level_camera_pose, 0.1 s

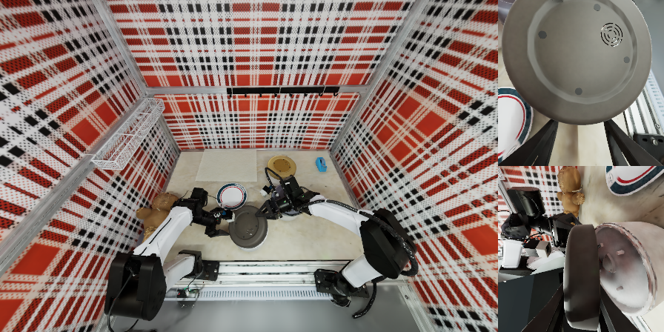R 42 639 249, -90 34 -28, 33 94 9, 35. L -101 692 222, 72 69 -5, -3 -4 -100, 65. Camera 796, 0 77 64, 100 1 0
R510660312410534472533594509035 L475673305572569495497496400065

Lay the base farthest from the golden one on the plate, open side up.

R510658312411535471533594509000 L477670310574568498498499400066
